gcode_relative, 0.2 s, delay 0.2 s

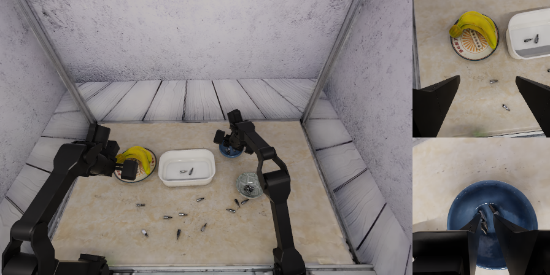R 544 -173 41, 39 10 -91, -25 -95 -21, 18. L 300 262 211, 38 -5 -92, -14 -99 0, 85. Camera -128 -56 885, 66 0 -76, -1 -100 -1

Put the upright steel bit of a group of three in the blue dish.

T1 G91 G1 X-5.5 Y-1.2 Z20.2 A0.0 B0.0 C0.0 S29.5
T2 G91 G1 X0.0 Y0.0 Z0.0 A0.0 B0.0 C0.0 S86.0
